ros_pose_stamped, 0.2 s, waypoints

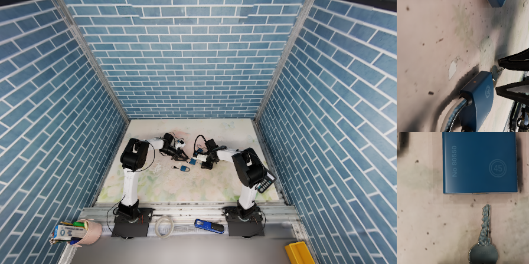R 301 -92 17, 8 45 -89, 96 -27 -4, 36. L 345 33 29, -23 -84 -49, -13 -47 87, 38. Camera -139 -59 903, 64 0 -77, -1 -100 -1
right_pose: {position: {x: 0.3006, y: -0.0915, z: 0.0169}, orientation: {x: -0.777, y: -0.584, z: -0.174, w: 0.159}}
right_gripper: {position: 0.0355}
left_pose: {position: {x: 0.3450, y: 0.0327, z: 0.0287}, orientation: {x: 0.856, y: -0.116, z: -0.066, w: 0.500}}
left_gripper: {position: 0.0381}

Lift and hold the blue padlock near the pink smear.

right_pose: {position: {x: 0.3224, y: -0.1064, z: 0.0658}, orientation: {x: -0.797, y: -0.550, z: -0.200, w: 0.148}}
right_gripper: {position: 0.0426}
left_pose: {position: {x: 0.3523, y: 0.0601, z: 0.0590}, orientation: {x: 0.851, y: -0.114, z: -0.070, w: 0.508}}
left_gripper: {position: 0.0388}
